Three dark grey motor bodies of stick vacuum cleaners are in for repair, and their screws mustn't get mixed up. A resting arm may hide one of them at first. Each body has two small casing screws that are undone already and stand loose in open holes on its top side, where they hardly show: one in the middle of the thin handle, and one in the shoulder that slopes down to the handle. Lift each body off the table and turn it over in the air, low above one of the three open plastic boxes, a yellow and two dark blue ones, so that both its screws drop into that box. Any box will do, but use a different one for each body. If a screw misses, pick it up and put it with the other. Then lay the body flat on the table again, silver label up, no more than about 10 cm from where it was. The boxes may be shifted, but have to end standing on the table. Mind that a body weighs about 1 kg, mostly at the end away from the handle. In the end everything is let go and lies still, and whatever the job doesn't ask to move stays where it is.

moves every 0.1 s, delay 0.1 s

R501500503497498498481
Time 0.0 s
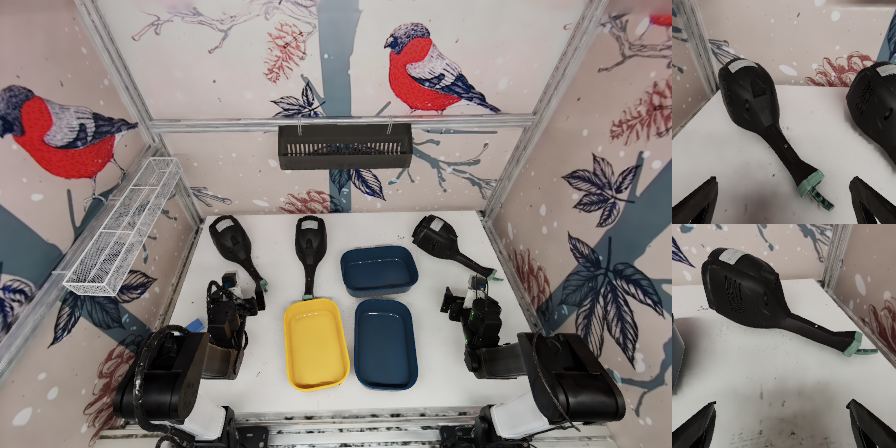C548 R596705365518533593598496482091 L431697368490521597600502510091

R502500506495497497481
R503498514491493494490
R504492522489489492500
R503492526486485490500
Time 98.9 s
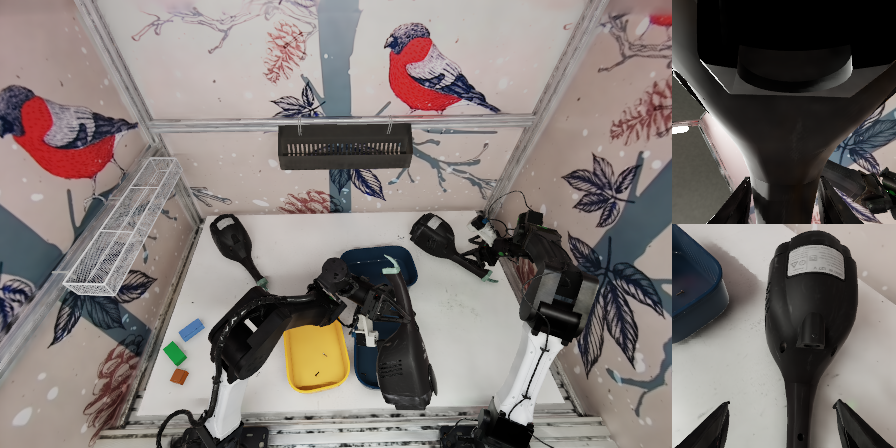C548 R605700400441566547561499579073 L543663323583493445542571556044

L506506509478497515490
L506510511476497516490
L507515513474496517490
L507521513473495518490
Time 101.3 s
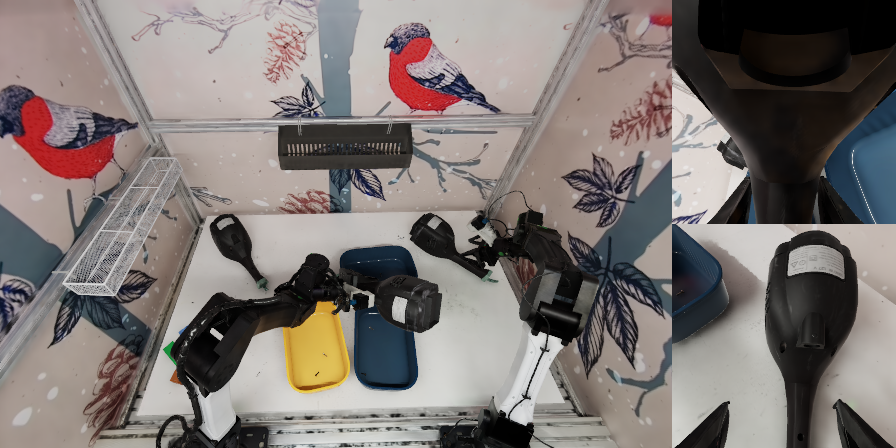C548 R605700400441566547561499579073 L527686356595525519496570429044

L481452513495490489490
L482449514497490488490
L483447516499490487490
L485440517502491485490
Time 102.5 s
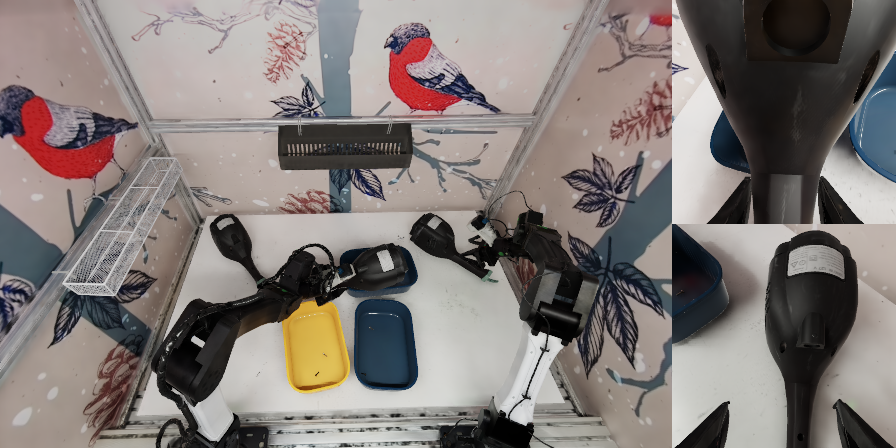C548 R605700400441566547561499579073 L507697369572552547533534412044

L526418501529517481490
L526429501526516482490
L515444509518508484490
L503458517509498486490
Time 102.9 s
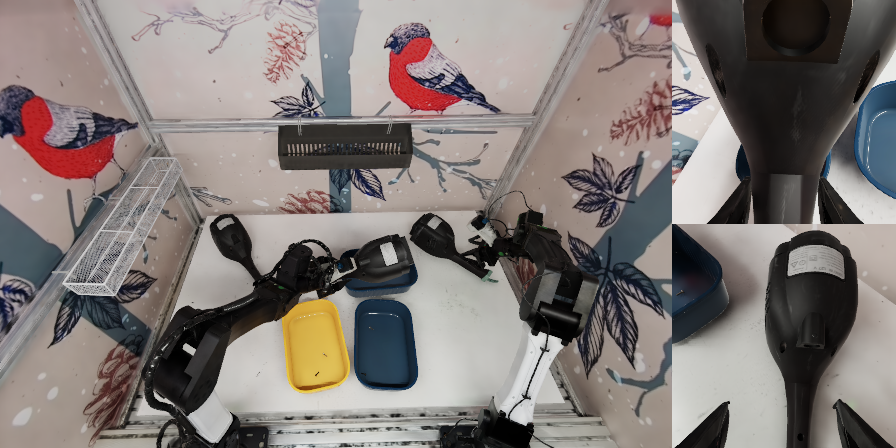C548 R605700400441566547561499579073 L509685370577542548531542414044

L492470524502490488490
L484478530497483489490
L478483535494478489490
L475488537492475490490
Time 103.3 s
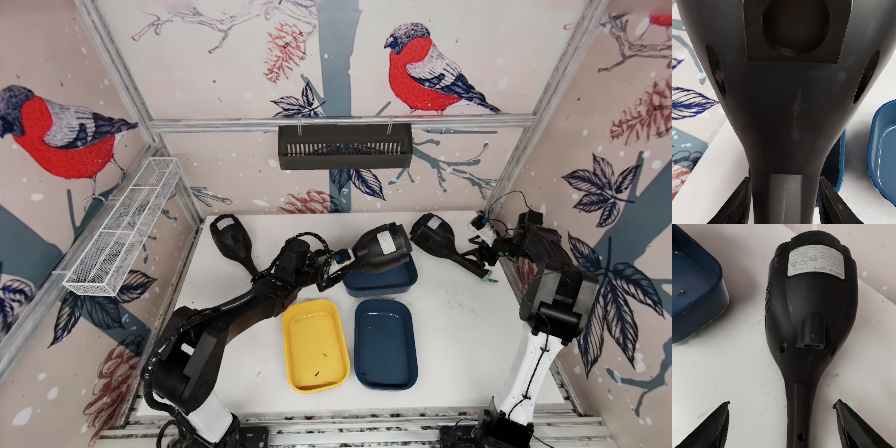C548 R605700400441566547561499579073 L507681374576539553539538416044

L475491538492474490490
L475494538492473490490
L476496539493473490490
L477499540495473490490
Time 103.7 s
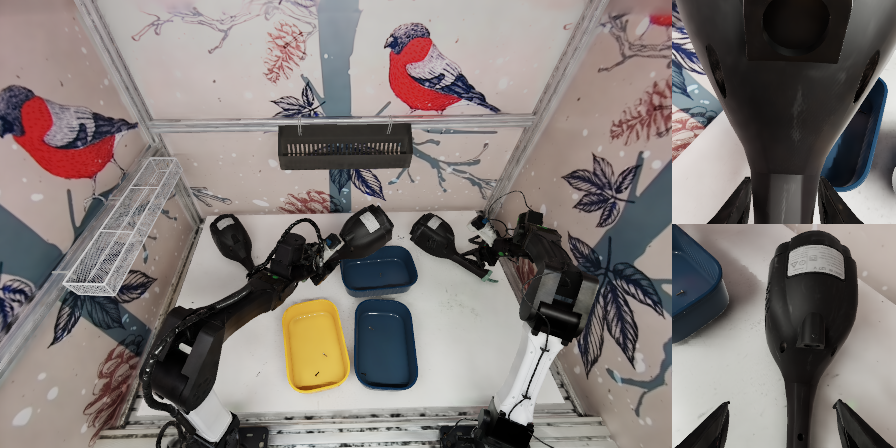C548 R605700400441566547561499579073 L499682381562546564559525424044

L477503541496473490490
L477509542496472491490
L475513542496471491490
L474515541497470492490
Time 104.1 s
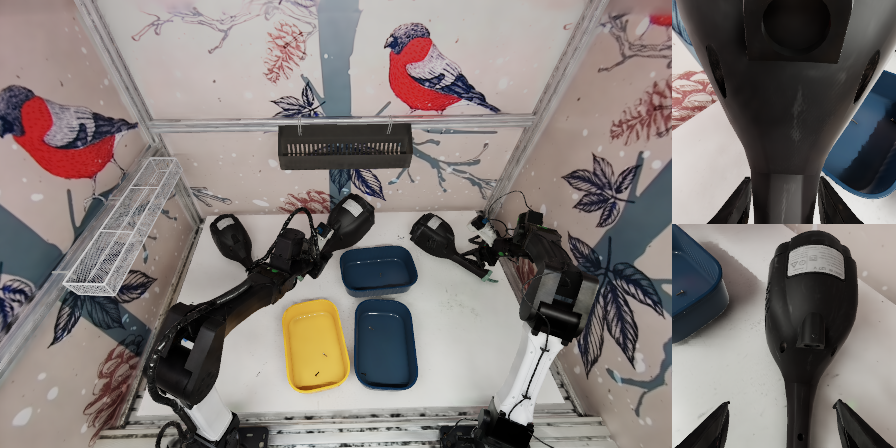C548 R605700400441566547561499579073 L492684387548552571577514438044

L473515540499469492490
L473515539502469492490
L473514539504468492490
L473517539505468493490
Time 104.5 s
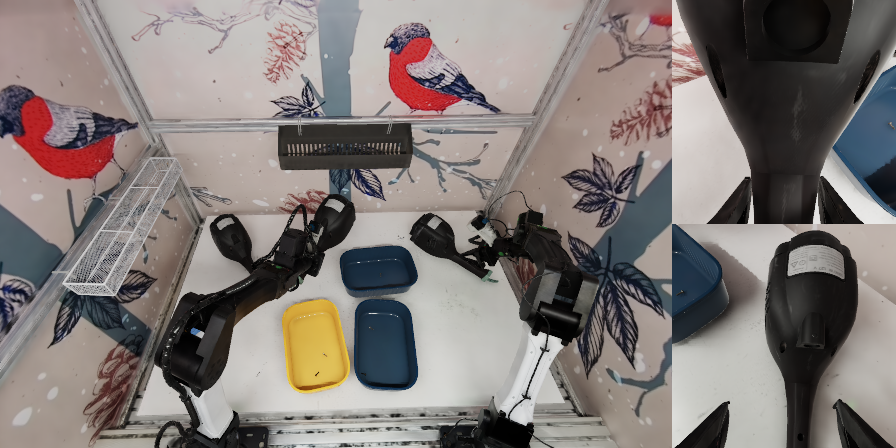C548 R605700400441566547561499579073 L485694392531561573591504458044

L472519540506467494490
L474524537507470496490
L474528534507472497490
L478522530509477499490
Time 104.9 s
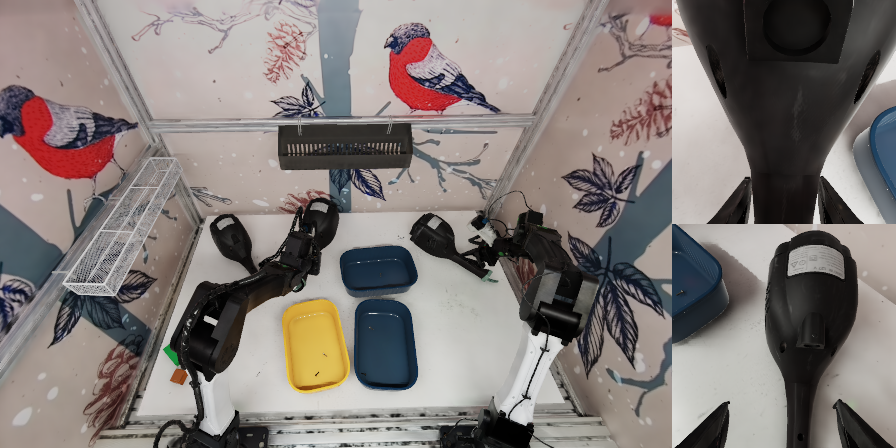C548 R605700400441566547561499579073 L480704396516566573598498481044

L482520528510482500490
L485514528511487501490
L488509529513489502490
L489506529514490503490
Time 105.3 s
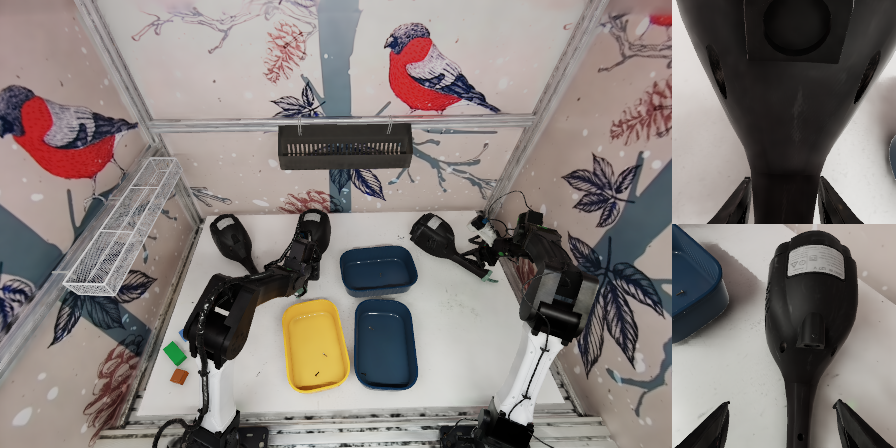C548 R605700400441566547561499579073 L477715396510572568599495491044

L489504529514491503490
L489503528514492503490
L489502528514492504490
L489498527515492504490
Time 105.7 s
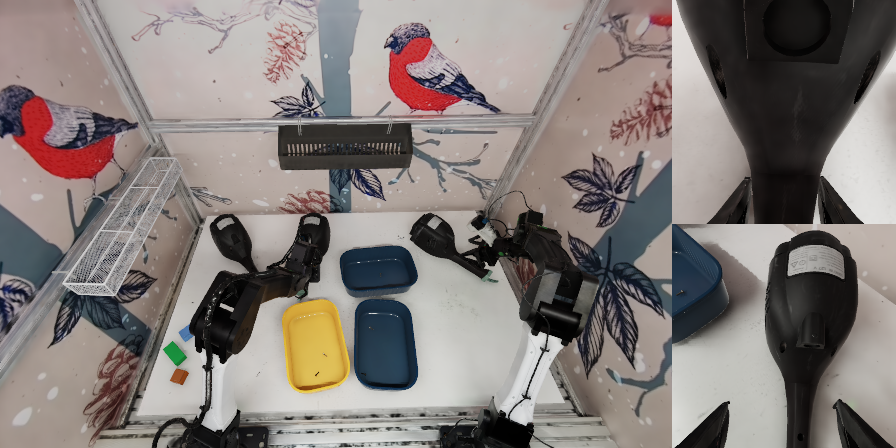C548 R605700400441566547561499579073 L477720396509573567600495492044

L489499526514492504490
L488501524513492504490
L488504523513492504490
L488507522512492504490
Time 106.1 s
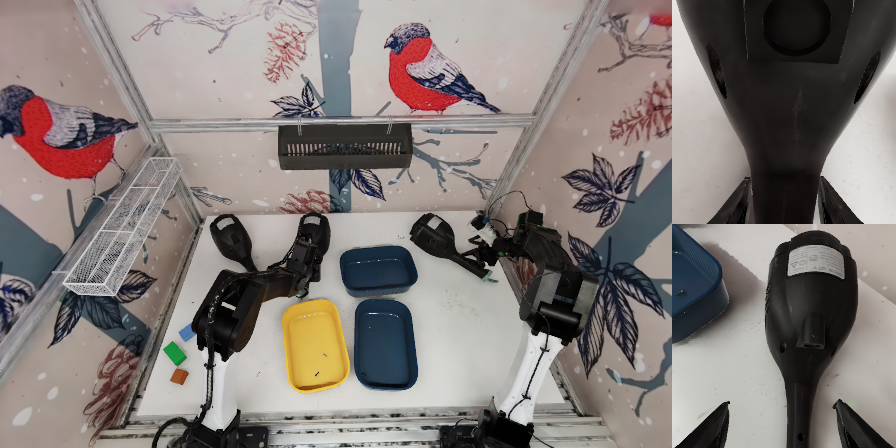C548 R605700400441566547561499579073 L478720397509573568600494492044

L487507521512493505490
L487506520511493505490
L486505519510493505490
L486505518510493505490
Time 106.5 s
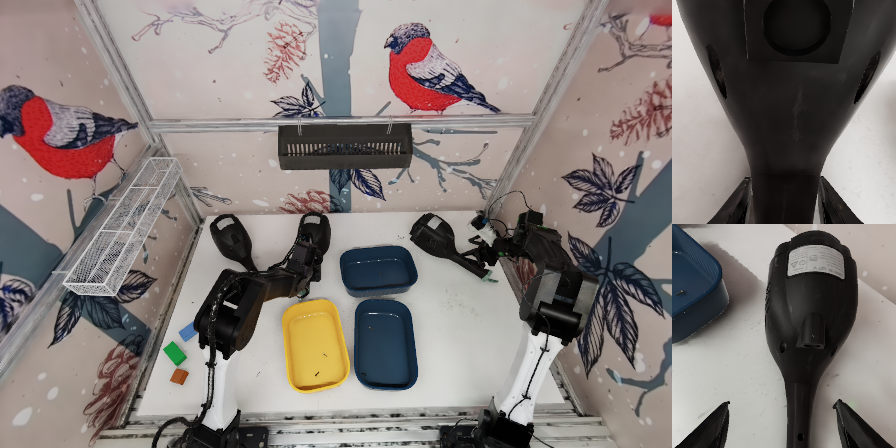C548 R605700400441566547561499579073 L478721398510572569600493493044

L486505518510493506490
L486505518510493506490
L487504516509493505490
L487502512508493505490
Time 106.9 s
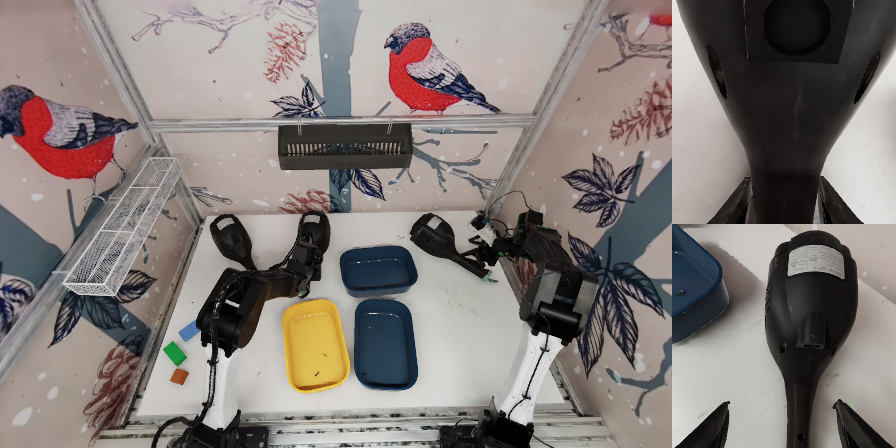C548 R605700400441566547561499579073 L478722400510570571600493493044

L488499508506494505490
L490498506505496504490
L493497505504497503490
L496497504504498501490
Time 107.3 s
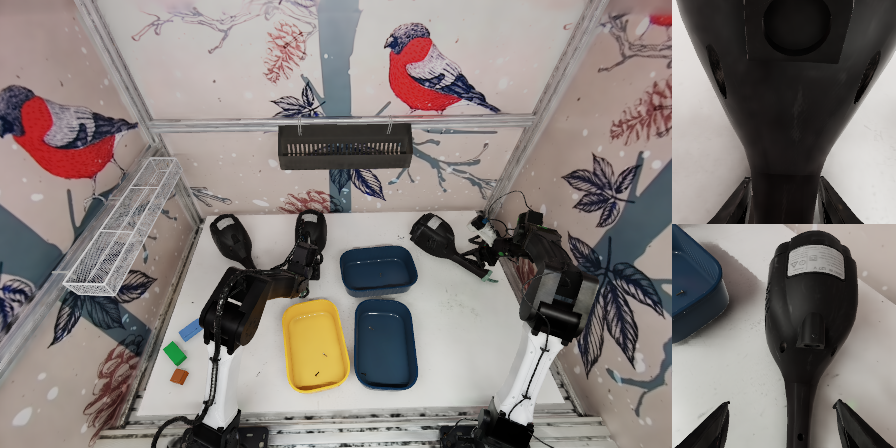C548 R605700400441566547561499579073 L476723402504568573600498497044

L499496503504499499490
L501496503503500499490
L502496502503500498490
L503496502503500498490
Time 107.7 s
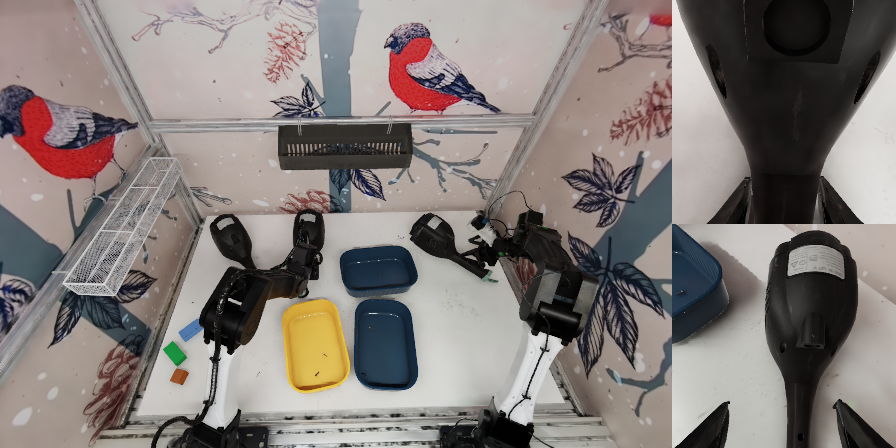C548 R605700400441566547561499579073 L474723402501567574600500498044

L503496502503500498490
L503496503503500498490
L503496503503500498490
L503496503503500498490
L503495503503500498490
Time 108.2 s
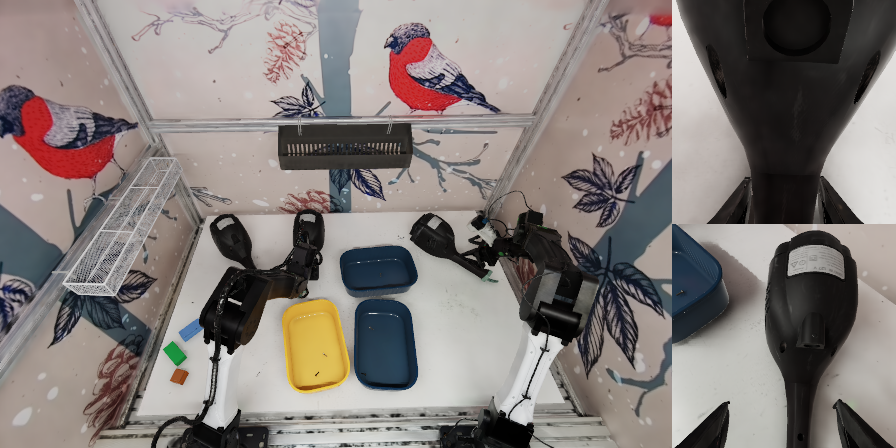C548 R605700400441566547561499579073 L474723402501567574600500498044

L503498503
L503501503
L503503503501500499490
L503506503
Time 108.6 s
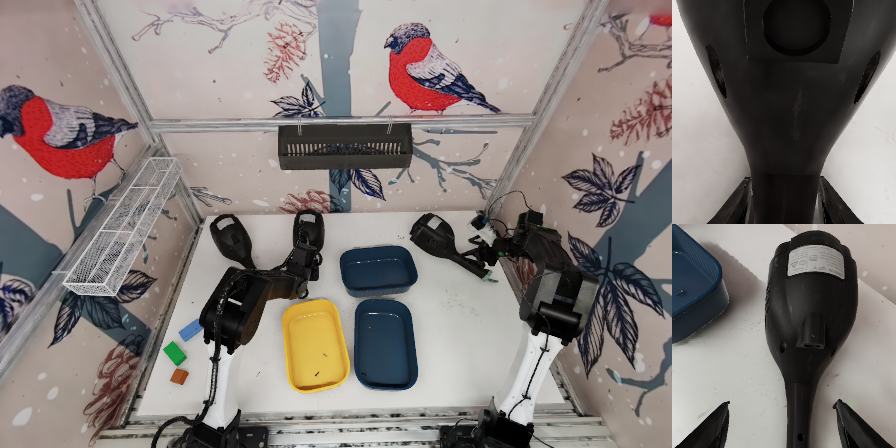C548 R605700400441566547561499579073 L474723402501567574600500498044

L503509503
L503509503
L503508502
L503507501
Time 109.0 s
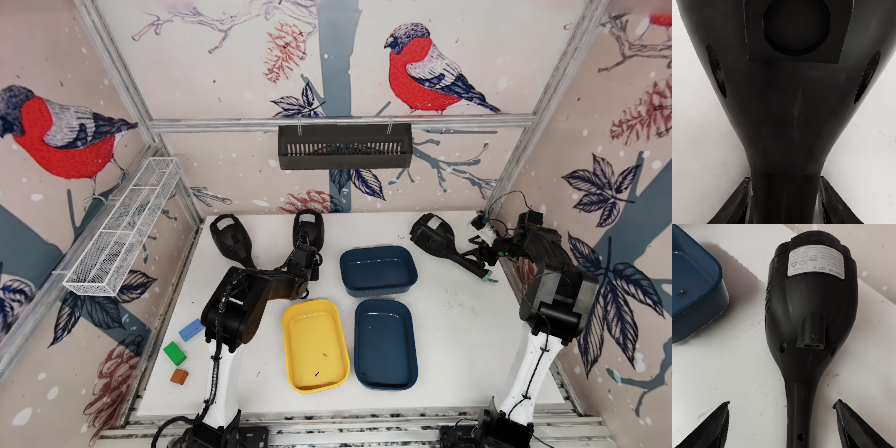C548 R605700400441566547561499579073 L474724403501566576600500499044

L503506500
L503506500
L503506500
L503505499
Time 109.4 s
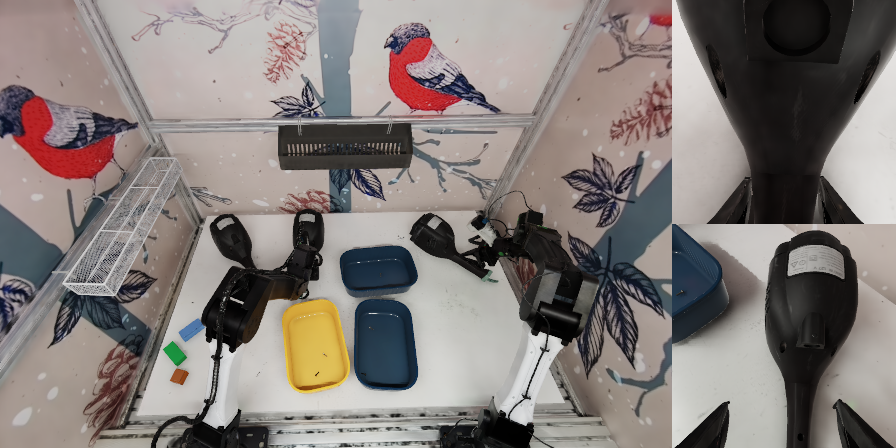C548 R605700400441566547561499579073 L474724403501565576600500499044

L502505498
L502505498497501499490
L502504498497501499490
L502505498497501499490
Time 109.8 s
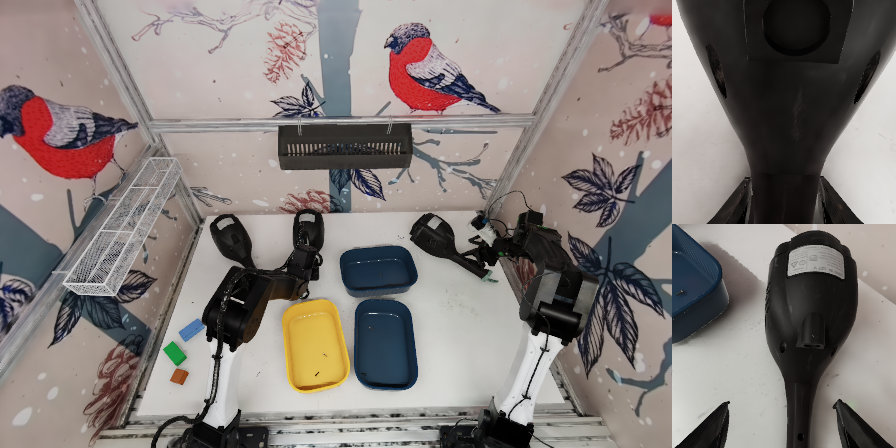C548 R605700400441566547561499579073 L474724404501565576600499500044

L502504497497501500490
L501504497497502500490
L501504497497502500490
L501504497
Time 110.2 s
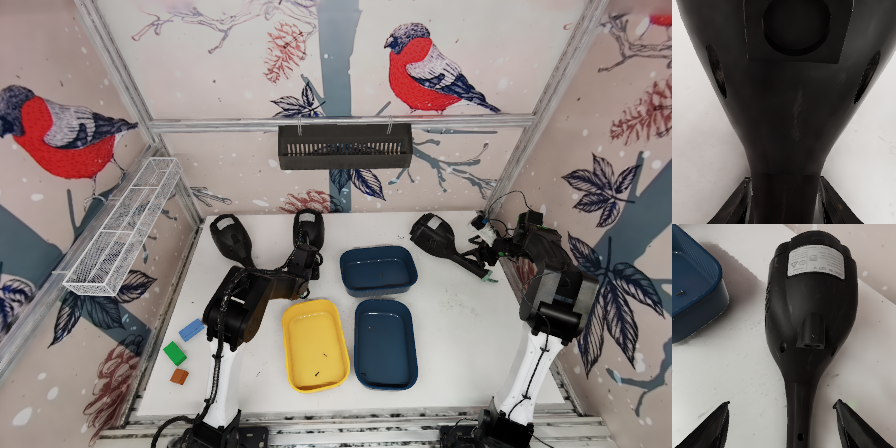C548 R605700400441566547561499579073 L474724404501565576600498500044

L501504496
L501505496
L500504496
L500504496498501501530
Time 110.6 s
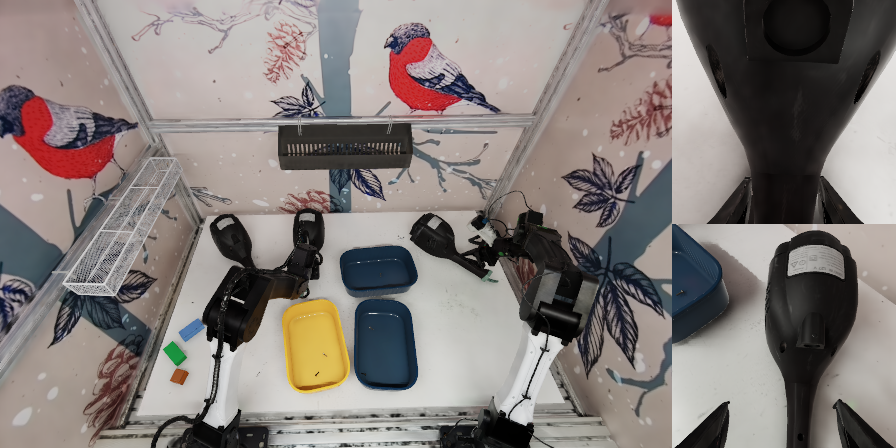C548 R605700400441566547561499579073 L475724404502565576600498500044

L500504496498501501530
L500504496498501501526
L496511491496500502500
L495515488494500503500
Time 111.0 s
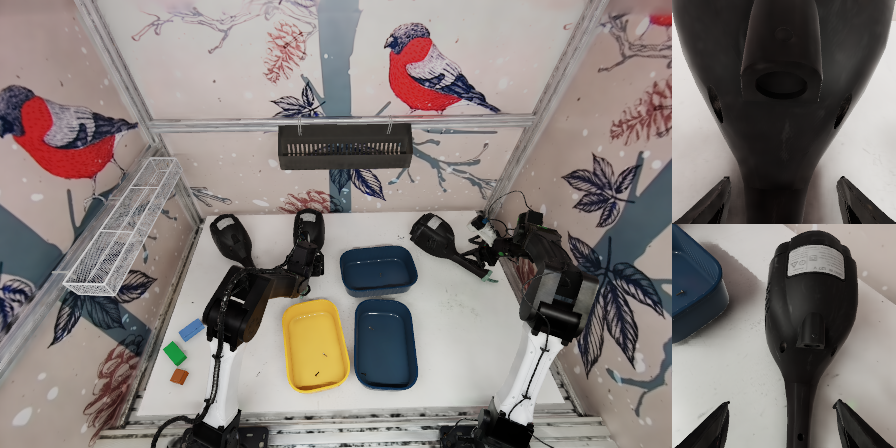C548 R605700400441566547561499579073 L476722406504562578600495498073

L494514489494499503500
L495514489494499503500
L495512490495499503500
L496508493497499502500
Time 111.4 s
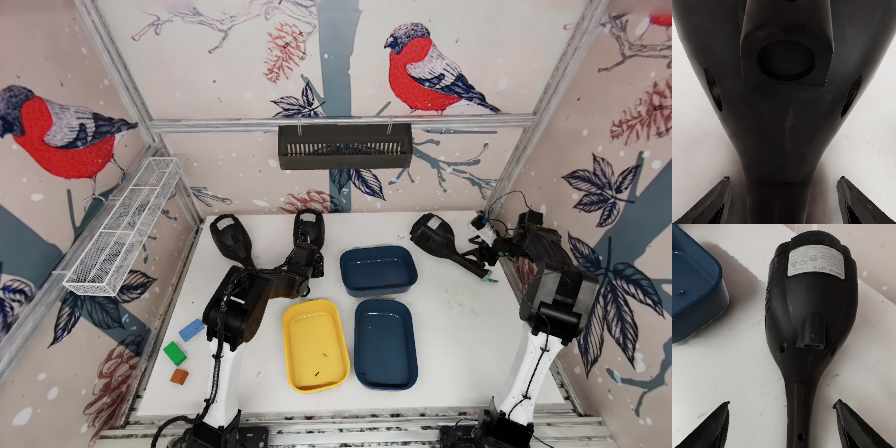C548 R605700400441566547561499579073 L476724405504564577600497498073

L496504497
L498492499
L498483498
L498464495
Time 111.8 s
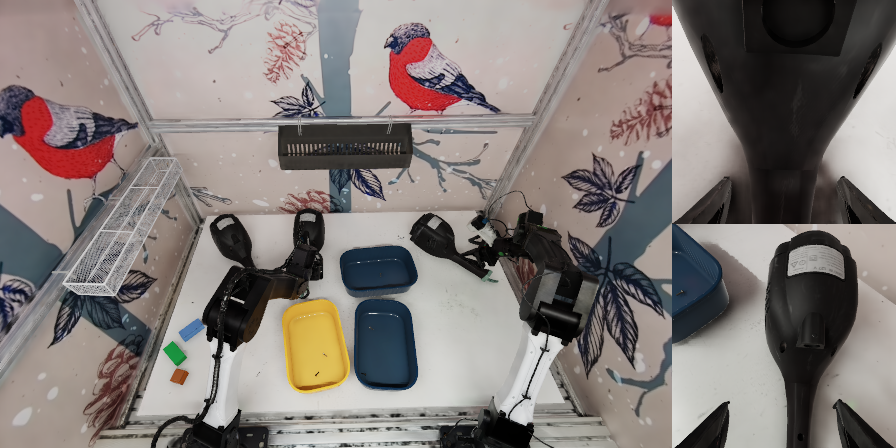C548 R605700400441566547561499579073 L475725403503566575600498499073

L499445494
L499438492
L500441491
L501458493
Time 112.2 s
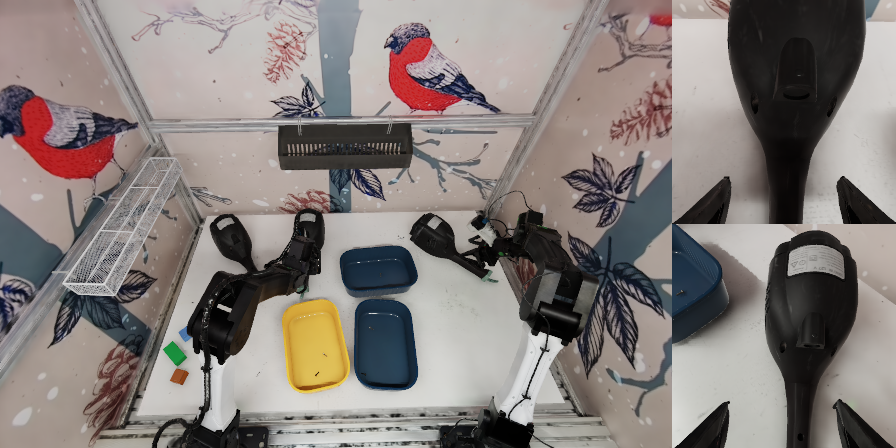C548 R605700400441566547561499579073 L473711401502566575600498499073

L503472494
L502485497
L502490500
L503489503
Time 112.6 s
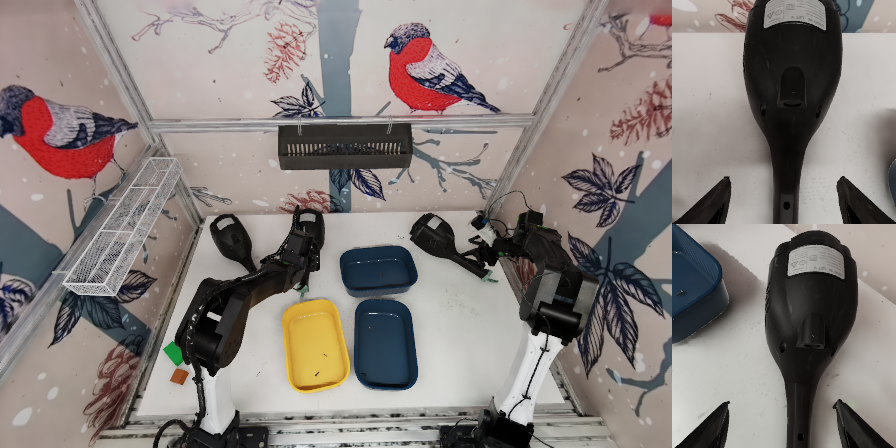C548 R605700400441566547561499579073 L473704398501567574600499499073

L503487505503500498500
L504485506503500498500
L504485506504500498500
L504486506503499498500
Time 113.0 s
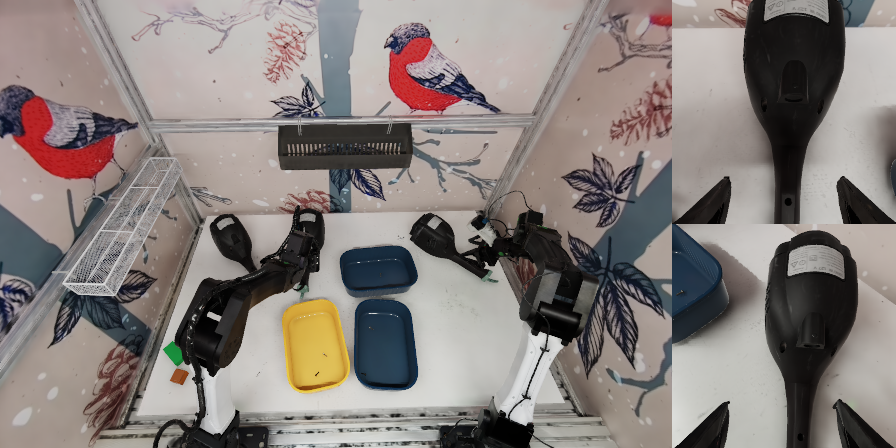C548 R605700400441566547561499579073 L473704398501568573600500499073

L503489504503500498500
L502494503
L501498500
hold
